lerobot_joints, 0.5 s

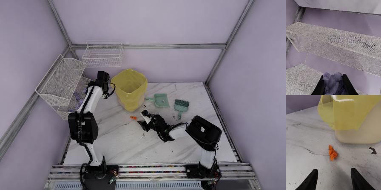R joints 48 109 44 41 0 0, 318 62 72, 60 68 -41, 75 -66 0, 55. L joints -1 107 98 -52 -53 107, 442 429 241, 32 79 -53, -94 20 -28, 24. Camera -127 61 904, 63 -1 -78, -1 -100 0
{"right_j1.pos": 48.4, "right_j2.pos": 109.0, "right_j3.pos": 43.5, "right_j4.pos": 40.9, "right_j5.pos": 0.2, "right_j6.pos": 0.1, "right_grip.pos": 59, "left_j1.pos": -1.3, "left_j2.pos": 107.3, "left_j3.pos": 98.4, "left_j4.pos": -51.7, "left_j5.pos": -52.9, "left_j6.pos": 107.0, "left_grip.pos": 26}

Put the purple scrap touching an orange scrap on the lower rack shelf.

{"right_j1.pos": 48.6, "right_j2.pos": 109.4, "right_j3.pos": 43.9, "right_j4.pos": 41.8, "right_j5.pos": 0.2, "right_j6.pos": 0.2, "right_grip.pos": 59, "left_j1.pos": 5.1, "left_j2.pos": 123.7, "left_j3.pos": 115.8, "left_j4.pos": -49.1, "left_j5.pos": -50.6, "left_j6.pos": 113.3, "left_grip.pos": 4}
